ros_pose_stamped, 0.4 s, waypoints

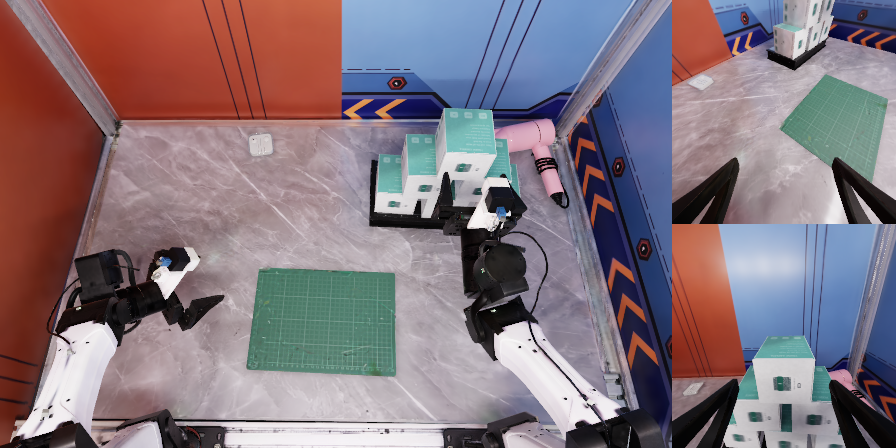R 409 -239 289, 99 -2 11, -2 -100 -3, 93. L 287 246 133, 50 -71 -51, -82 -58 1, 93. Camera 6 -14 950, 44 1 -90, 1 -100 -1
right_pose: {position: {x: 0.4091, y: -0.2393, z: 0.2889}, orientation: {x: -0.665, y: 0.019, z: -0.747, w: 0.003}}
right_gripper: {position: 0.0927}
left_pose: {position: {x: 0.2869, y: 0.2460, z: 0.1334}, orientation: {x: 0.772, y: -0.396, z: 0.440, w: 0.231}}
left_gripper: {position: 0.0933}

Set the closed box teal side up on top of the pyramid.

right_pose: {position: {x: 0.3891, y: -0.2334, z: 0.2649}, orientation: {x: -0.691, y: 0.003, z: -0.723, w: 0.004}}
right_gripper: {position: 0.0936}
left_pose: {position: {x: 0.2879, y: 0.2465, z: 0.1326}, orientation: {x: 0.772, y: -0.396, z: 0.439, w: 0.232}}
left_gripper: {position: 0.0936}
